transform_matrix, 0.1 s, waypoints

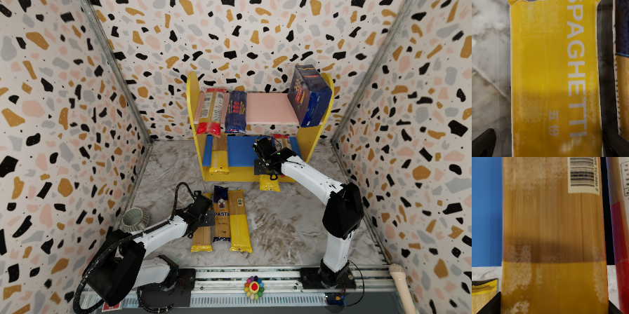R 413 -97 160, 52 -6 -85, -4 -100 5, 78. L 242 208 24, 48 2 -88, 5 -100 1, 94. Camera -126 59 880, 65 -2 -76, -1 -100 1
right matrix: 0.850 -0.038 0.525 0.413 -0.006 -0.998 -0.062 -0.097 0.526 0.050 -0.849 0.160; gripper: 0.078
left matrix: 0.877 0.050 0.477 0.242 0.049 -0.999 0.015 0.208 0.477 0.010 -0.879 0.024; gripper: 0.094

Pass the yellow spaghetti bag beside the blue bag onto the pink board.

right matrix: 0.831 -0.018 0.556 0.447 -0.004 -1.000 -0.026 -0.091 0.556 0.019 -0.831 0.163; gripper: 0.038
left matrix: 0.892 0.036 0.451 0.235 0.027 -0.999 0.028 0.233 0.452 -0.013 -0.892 0.018; gripper: 0.095
